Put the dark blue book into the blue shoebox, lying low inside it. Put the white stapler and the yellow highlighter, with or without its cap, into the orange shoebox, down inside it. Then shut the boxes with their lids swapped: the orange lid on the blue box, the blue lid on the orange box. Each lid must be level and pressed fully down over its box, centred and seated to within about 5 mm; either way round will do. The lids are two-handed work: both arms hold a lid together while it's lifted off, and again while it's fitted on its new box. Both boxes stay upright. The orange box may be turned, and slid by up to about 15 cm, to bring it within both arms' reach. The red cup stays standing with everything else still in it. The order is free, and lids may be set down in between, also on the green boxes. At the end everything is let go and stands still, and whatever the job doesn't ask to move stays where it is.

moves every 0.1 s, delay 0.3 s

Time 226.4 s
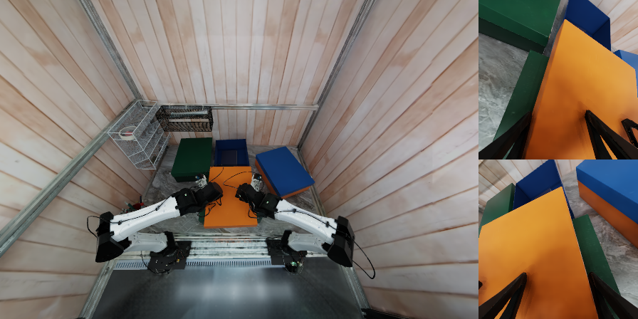C551 R511674341482566573592538488091 L466671339511573567590464525075

R467476541506489511500 L530479543505510488500
R467476542506489511500 L530479544505510488500
R468476540505489511500 L531479542505510488500
R468477541505489511500 L531480544505510488500
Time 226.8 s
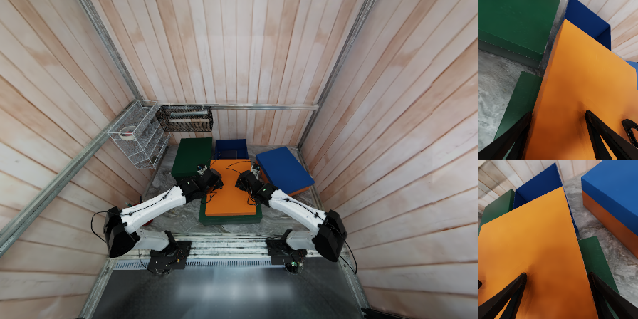C551 R511673356482566572592537489091 L465671354510574567590464525075

R467477541505489511500 L531481544505510488500
R467479539505489511500 L531482542505510488500
R466480539505489511500 L531483542504510488500
R466481540505489511500 L532484543504511488500
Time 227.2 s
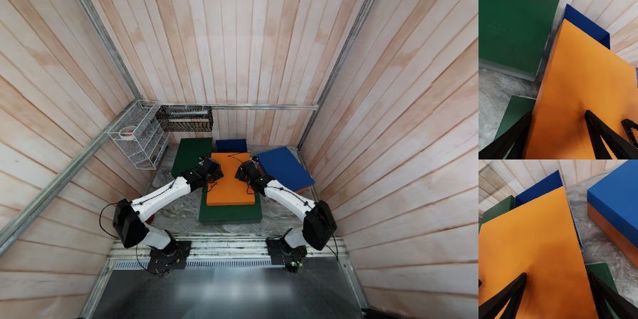C551 R510673370482566572592537489091 L465670368510573567590464525075

R466481538505489511500 L532484541504511488500
R465483539504489510500 L532486542504511489500
R465485539503488510500 L532488542503511489500
R465486534503488509500 L533489537503511490500
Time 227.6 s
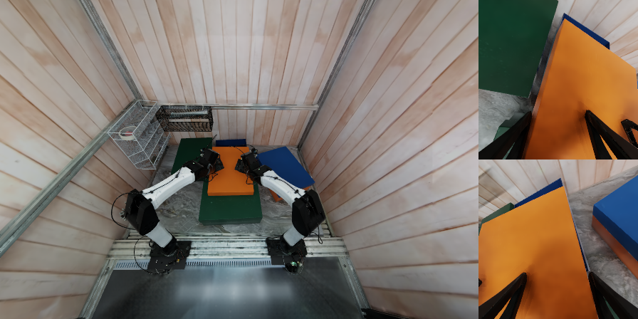C551 R510673384481566573592538490091 L464670382511573567590464525075

R466489533502488509500 L534492536502511490500
R466492532501488509500 L535494536501511490500
R466492527500488509500 L535494531500511490500
R467495527499487509500 L537496531500511490500
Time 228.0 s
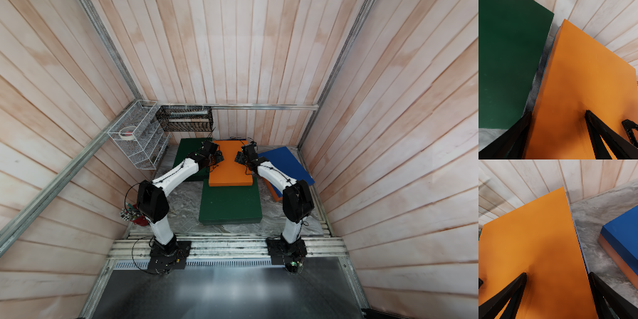C551 R510672397481565574592538490091 L464670394511573568590464525075

R467496527499487510500 L539498530499512491500
R467495519499487510500 L539497522499511491500
R468498519499487510500 L541500522499512491500
R468500517499487510500 L542502519498511491500
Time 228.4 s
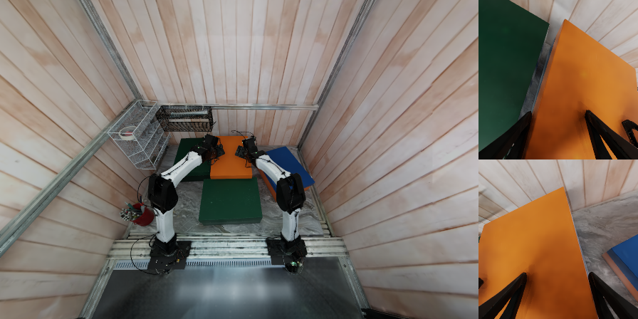C551 R510673409481564574592539490091 L465670407511572568590464524075

R467497516499487510500 L542500518499511491500
R467501512499487511500 L542504514498511491500
R465503507498486511500 L540507507496512492500
R464502505499486511500 L540507506496511491500
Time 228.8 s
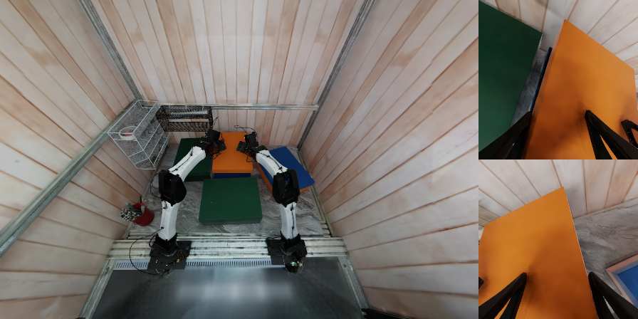C551 R512674420479563575591541490091 L467670418511571569590463524075

R463499500499486510500 L539506500497511491500
R462501495499487510500 L538507494497511491500
R462500493500487511500 L538506492497511491500
R463501493500488511500 L538505493498511491500
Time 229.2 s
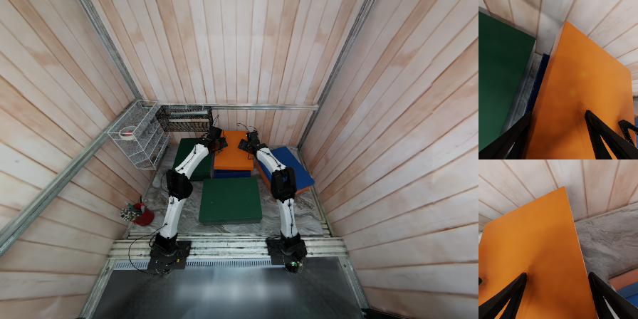C551 R514676426477564574590543490091 L468672425511572569590463524075

R464504494500488512500 L539506494498511491500
R464504494500489511500 L539506494498511491500
R464505493501489512500 L539504494499511490500
R464504493501489513500 L539501494500511490500
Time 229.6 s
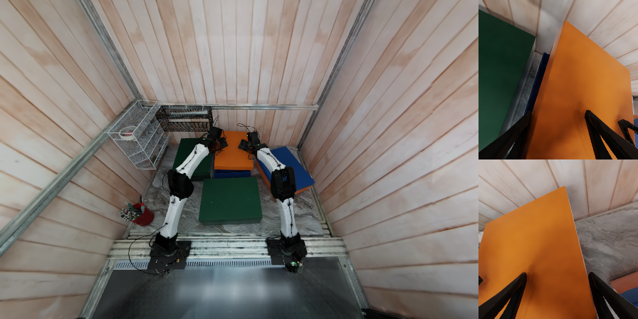C551 R514678426475564573589544491091 L468673425511573568590464524075

R464502492501489512500 L539500493500511490500
R464497492501490511500 L538500492500510490500
R464494492502490510500 L538499492500510490500
R464493492502490510500 L538497492501510490500
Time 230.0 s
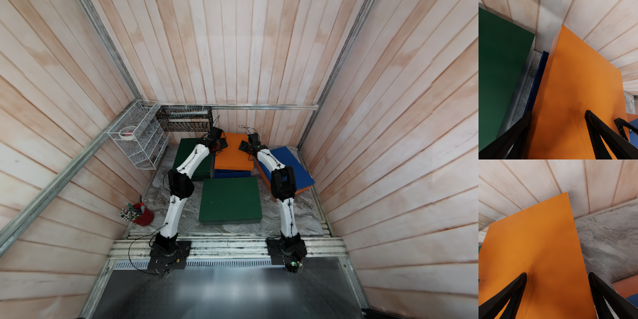C551 R514681427473564572588547491091 L469674425511573567590464524075

R464493492502490510500 L538492493501510490500
R464492492501490510500 L538490493502510490500
R464492492501490510500 L538488493502510490500
R464491492502490510500 L538488493502510490500
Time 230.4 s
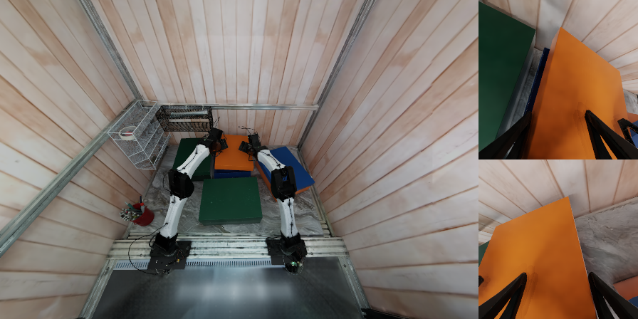C551 R514682427473563572588547491091 L469677425511574566590465525075

R464491492502490510500 L537488493502510490500
R464492492502490510500 L537488493502510490500
R463484489503490510500 L536481490503510489500
R462476486504490510500 L535473486504510489500
R460471481504490510500 L534472480504510489500
R459466475505490510500 L533472475503510489500
R458464472505490510500 L532473473503509490500
R458463471506491509500 L530473475504509490500
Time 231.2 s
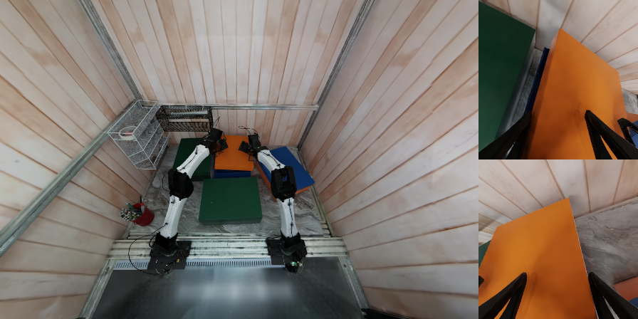C551 R514682427473563573588547491091 L469676424511574567590464524075

R456465475506491509500 L527478480504508490500
R454467478506491509500 L523482484504508490500
R451473483505491508500 L521485489504508490500
R448479485504491507500 L517487491503508490500
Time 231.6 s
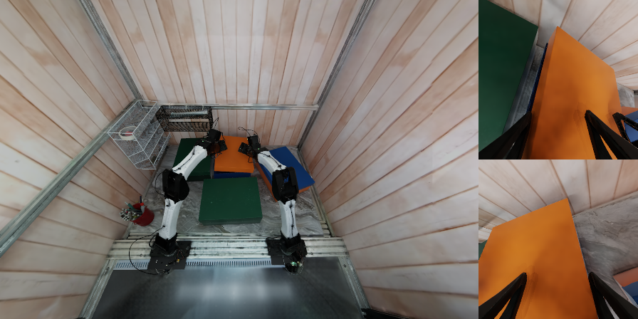C551 R513681422472564572588547491091 L468674418512574566591464523075

R447485485502491506500 L518489493503509490500
R448491486501490504500 L519491494503509490500
R452493488501490503500 L524492494503509490500
R455496489500490502500 L528493494503510490500
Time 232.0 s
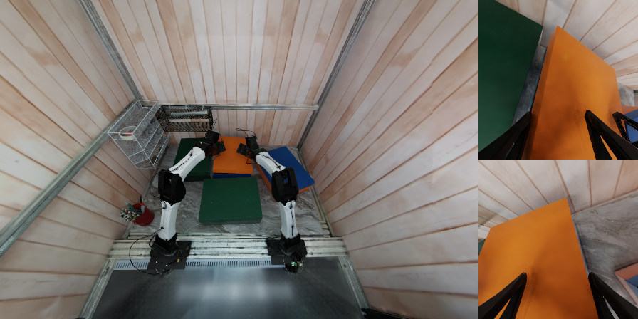C551 R510681420474564572589545491091 L465674416512574567590464524075

R457499489500489503500 L530494495503510490500
R457501489500489503500 L531494495504510490500
R457499489501489504500 L531489496504509490500
R458500489501489505500 L531488496504509490500
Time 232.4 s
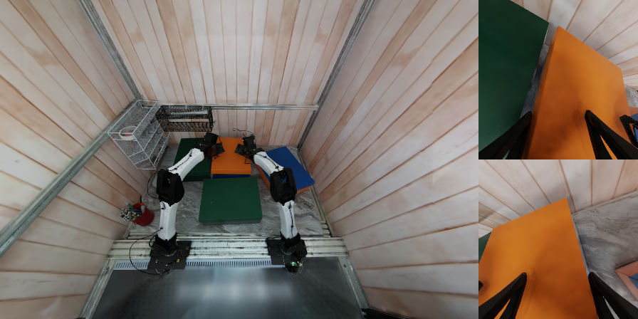C551 R508681420478566572591541490091 L463679416512574566590464524075

R458500489501489506500 L532486497504509490500
R458502489501489506500 L532489497504509490500
R458504489501489506500 L532492497504509490500
R458504489500489506500 L532491497504509490500
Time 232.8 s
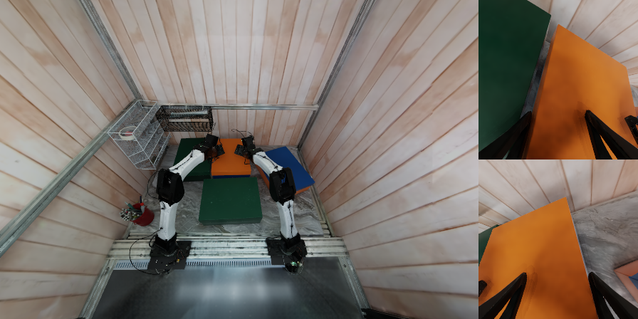C551 R508682419479566572591539491091 L463681416511575565590465524075

R458505489500489506500 L532491497503509490500
R459506489501490506500 L533491498503509490500
R459504489501490506500 L533490498503509490500
R459504489501490506500 L533490498503509490500
